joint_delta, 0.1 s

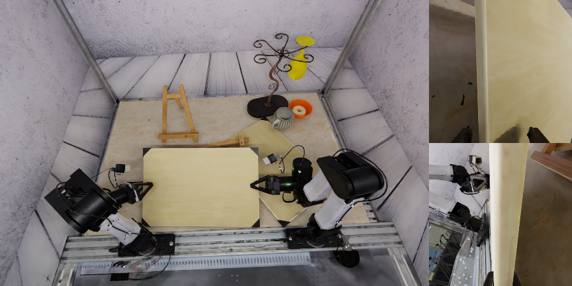R joints 11 99 7 66 -75 36, 184 -101 90, 5 99 -11, 49 -13 -86, 10. L joints 50 93 34 -60 64 76, 208 316 83, 56 -75 -36, -41 -63 67, 46. Camera -149 44 891, 56 0 -83, -4 -100 -2

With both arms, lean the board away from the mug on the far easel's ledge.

R500500500500500499490 L501502500503504503491
